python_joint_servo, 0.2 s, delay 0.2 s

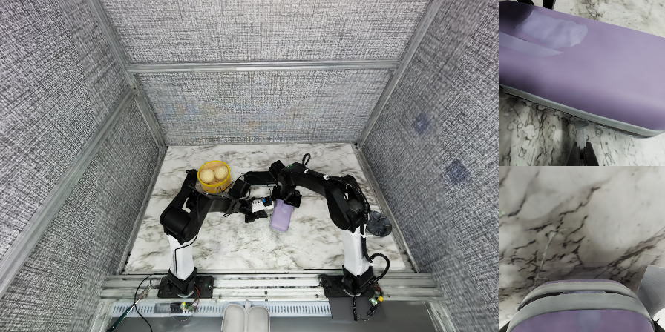R joints 32 120 88 -57 1 51, 337 -97 25, 2 -1 -100, -33 -94 0, 82. L joints -31 110 54 -1 42 46, 280 -1 21, -2 -77 -64, -100 2 1, 3. Camera -144 50 885, 64 2 -77, 0 -100 -2
right.servo_j([0.552, 2.098, 1.544, -1.000, 0.014, 0.890])
right.gripper.move(0.082)
left.servo_j([-0.550, 1.927, 0.934, -0.025, 0.729, 0.810])
left.gripper.move(0.003)

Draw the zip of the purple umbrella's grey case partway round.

right.servo_j([0.550, 2.077, 1.513, -1.002, -0.015, 0.853])
right.gripper.move(0.070)
left.servo_j([-0.553, 1.970, 0.970, -0.022, 0.789, 0.833])
left.gripper.move(0.000)
